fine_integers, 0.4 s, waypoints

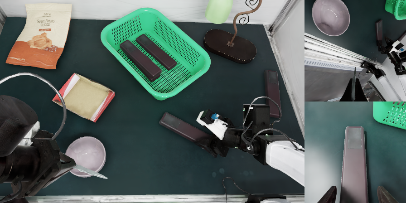R 243 -195 33, 36 63 -69, 87 -50 1, 63. L 97 148 258, 18 -49 -85, 54 -68 50, 4. Camera -7 6 728, 47 -5 -88, -1 -100 5
24259,-19463,3261,-22268,-12936,-9595,6322,9735,14807,25846,24678,8021,221,360

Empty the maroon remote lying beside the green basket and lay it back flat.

23812,-19745,2029,-22743,-12668,-9246,6304,9724,14820,25835,24642,8061,212,0
